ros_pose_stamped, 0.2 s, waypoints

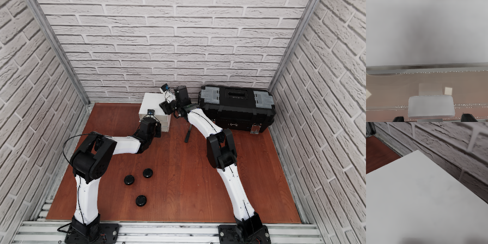R 605 50 157, 62 63 -47, 72 -69 1, 44. L 516 105 74, 87 -7 -49, -8 -100 0, 46. Camera -116 -48 884, 63 -1 -78, 1 -100 1
right_pose: {position: {x: 0.6050, y: 0.0500, z: 0.1572}, orientation: {x: -0.788, y: -0.336, z: -0.476, w: 0.199}}
right_gripper: {position: 0.0443}
left_pose: {position: {x: 0.5156, y: 0.1050, z: 0.0741}, orientation: {x: 0.863, y: -0.032, z: 0.505, w: 0.020}}
left_gripper: {position: 0.0465}

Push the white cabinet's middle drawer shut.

right_pose: {position: {x: 0.6037, y: 0.0509, z: 0.1514}, orientation: {x: -0.795, y: -0.336, z: -0.466, w: 0.197}}
right_gripper: {position: 0.0436}
left_pose: {position: {x: 0.5134, y: 0.1048, z: 0.0772}, orientation: {x: 0.859, y: -0.029, z: 0.511, w: 0.021}}
left_gripper: {position: 0.0451}
